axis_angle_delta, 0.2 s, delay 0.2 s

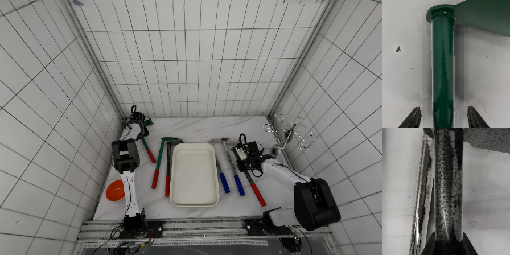R 306 -232 55, 40 10 -91, 27 -96 2, 21. L 555 407 24, 37 22 -90, 51 -86 0, 50. Camera -106 59 896, 64 -1 -77, -2 -100 -1

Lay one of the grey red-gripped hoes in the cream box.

right position: -1.5 11.0 9.7; rotation: -0.52 -0.84 -0.15 6.7; gripper: 0.0
left position: -0.3 -0.1 -1.2; rotation: 0.02 0.94 -0.35 1.4; gripper: 5.0
